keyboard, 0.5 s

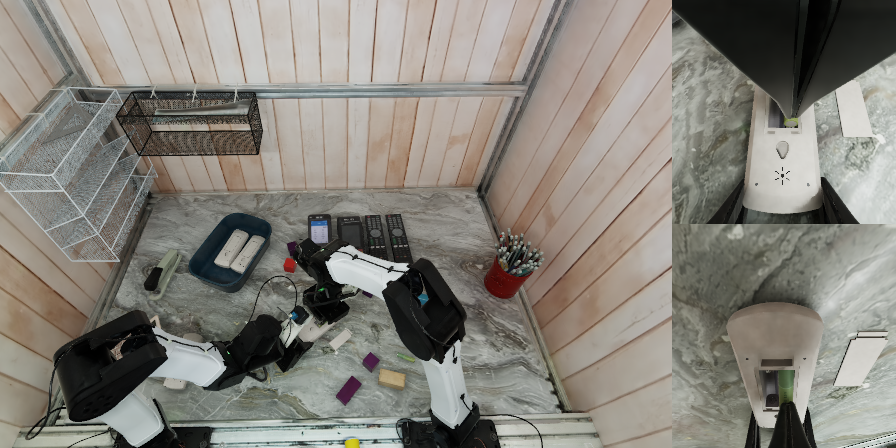R -43 852 397, -16 98 -13, 65 0 -76, 0. L -92 877 364, 59 63 51, 65 0 -76, 48. Camera 891, -1 77 64, 100 1 0

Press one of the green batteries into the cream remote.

R> d11 f21 s7 k2 l3 L> x7
